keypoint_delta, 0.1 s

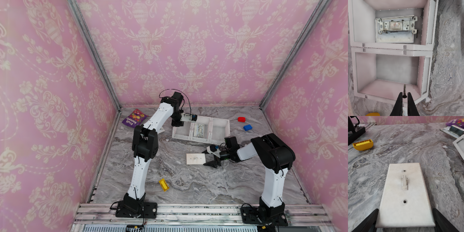R 160 871 410, -93 37 1, 2 3 100, 70. L 28 761 589, 32 93 16, -14 21 -97, 5. Camera 897, -2 76 65, 100 3 0

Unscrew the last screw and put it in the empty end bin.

R500500500501501523499499477 L499518502495502490495507481
